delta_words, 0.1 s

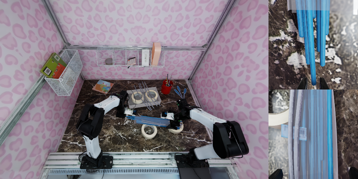R 253 809 357, -50 86 8, 13 -2 99, 89. L -79 818 409, 15 99 -1, -15 1 -99, 18. Camera 871, 0 77 64, 100 0 0

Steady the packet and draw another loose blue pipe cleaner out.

R right 2 down 5 near 2 tipnear 1 cw 1 tipright 1 close 33 L right 2 down 8 near 2 tipnear 1 cw 1 open 1
